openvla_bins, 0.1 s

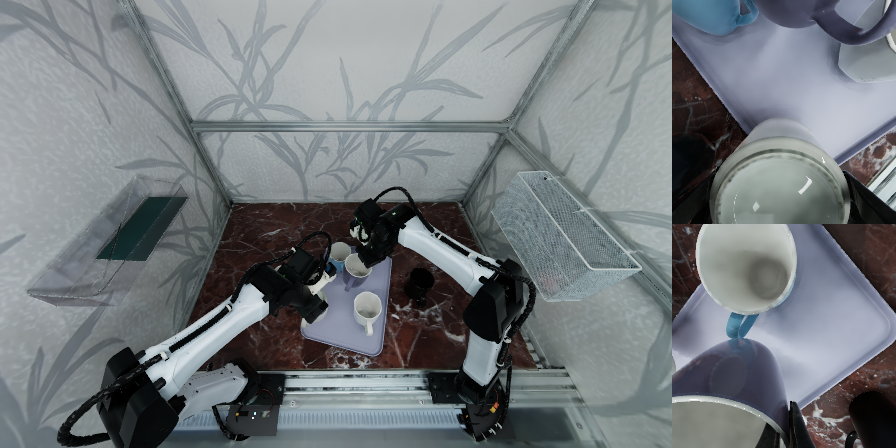R 100 121 732, -17 54 82, 85 -35 40, 6. L -68 225 677, 28 42 86, 64 59 -49, 83. Camera 799, 0 -64 -77

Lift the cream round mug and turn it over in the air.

118 132 125 129 123 119 0 120 124 120 130 126 119 114
